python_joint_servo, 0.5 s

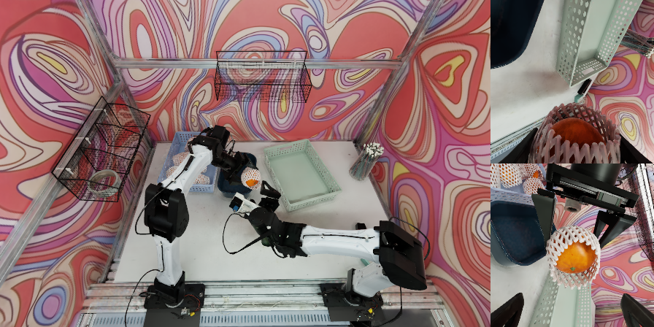R joints 67 90 53 13 57 -42, 282 14 216, 97 14 -21, 25 -44 86, 91. L joints -21 114 106 -64 46 -49, 371 43 204, -4 -75 -65, 39 -61 68, 69. Camera -130 63 885, 63 0 -77, -1 -100 0
right.servo_j([1.171, 1.569, 0.928, 0.225, 1.000, -0.728])
right.gripper.move(0.091)
left.servo_j([-0.366, 1.987, 1.852, -1.120, 0.810, -0.861])
left.gripper.move(0.069)

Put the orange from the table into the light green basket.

right.servo_j([1.061, 1.668, 0.986, 0.343, 0.825, -0.787])
left.servo_j([-0.363, 1.993, 1.852, -1.120, 0.811, -0.861])
left.gripper.move(0.060)
